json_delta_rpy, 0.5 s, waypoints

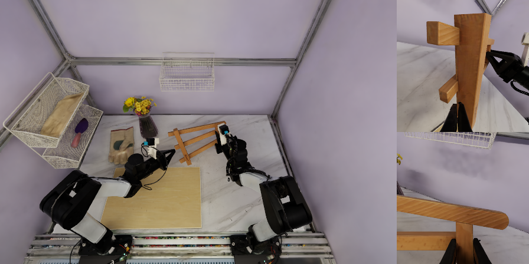R 434 -170 210, 94 32 -11, 34 -93 18, 19. L 350 48 174, 67 -74 -10, -59 -60 53, 0. Camera -120 -61 902, 63 -1 -78, -1 -100 1

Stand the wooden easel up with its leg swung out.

{"right": {"position": {"x": 0.1, "y": 0.6, "z": -1.3}, "rotation": {"roll": -0.1, "pitch": 0.4, "yaw": 0.1}, "grip": 0.05}, "left": {"position": {"x": 65.9, "y": -11.8, "z": -32.4}, "rotation": {"roll": -0.1, "pitch": -0.6, "yaw": 1.6}}}
